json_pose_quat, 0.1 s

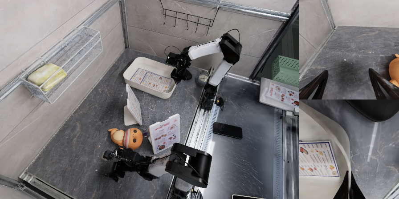R 230 -309 53, 8 3 -100, -100 5 -8, 3. L 363 351 83, 87 22 -45, 22 -97 -6, 94. Camera 75 510 955, 24 -55 -80, -92 -40 0
{"right": {"position": [0.230, -0.309, 0.053], "rotation": [0.039, -0.689, 0.724, -0.017], "gripper": 0.003}, "left": {"position": [0.363, 0.351, 0.083], "rotation": [0.083, -0.847, -0.081, -0.518], "gripper": 0.094}}

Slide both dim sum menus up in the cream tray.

{"right": {"position": [0.229, -0.309, 0.068], "rotation": [0.035, -0.689, 0.724, -0.017], "gripper": 0.000}, "left": {"position": [0.387, 0.342, 0.118], "rotation": [0.101, -0.832, -0.038, -0.544]}}
